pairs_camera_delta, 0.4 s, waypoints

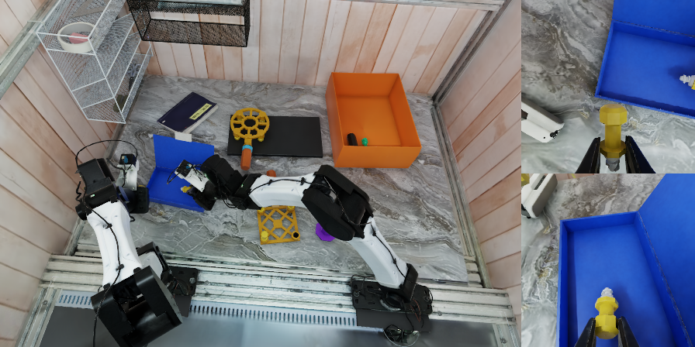R -205 49 955, -76 5 64, 37 -79 49, 19. L -333 67 883, -1 0 100, 100 0 1, 18. Camera 894, 1 -52 -85

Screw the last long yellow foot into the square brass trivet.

R: position x=-6 y=+2 z=+9 rotation rx=+0.1 ry=-0.1 rz=+0.2 grip=-14 | L: grip=-5
